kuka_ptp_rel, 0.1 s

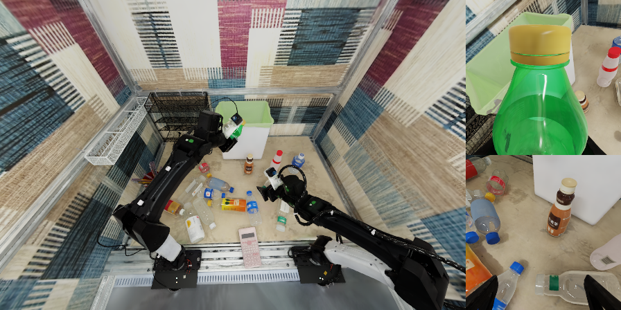R joints 37 62 33 -2 3 -2, 286 -106 156, 71 47 -52, 57 -82 5, 89. L joints -29 95 106 -41 5 28, 420 58 353, 70 -48 -52, -69 -62 -36, 61. Camera -44 56 795, 62 -1 -78, -3 -100 -1

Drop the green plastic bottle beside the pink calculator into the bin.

R: GRIP(89.9)
L: PTP_REL {A1 0.73, A2 1.93, A3 2.24, A4 1.60, A5 0.40, A6 -1.63}
L: GRIP(53.5)
